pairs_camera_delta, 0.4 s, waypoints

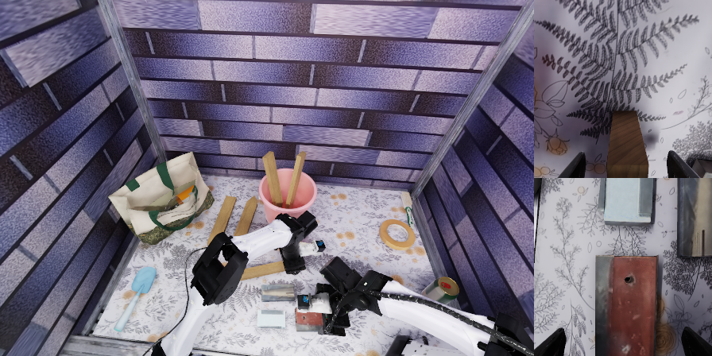R 156 406 756, -40 65 65, -1 -71 71, 87. L 90 305 904, 13 68 72, 22 69 -69, 62. Camera 885, 1 -70 -71

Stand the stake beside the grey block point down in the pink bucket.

R: position x=+0 y=-5 z=-4 rotation rx=-0.1 ry=+0.4 rz=+0.3 grip=+1 | L: position x=-1 y=+3 z=+0 rotation rx=-0.3 ry=+0.1 rz=+0.4 grip=+1
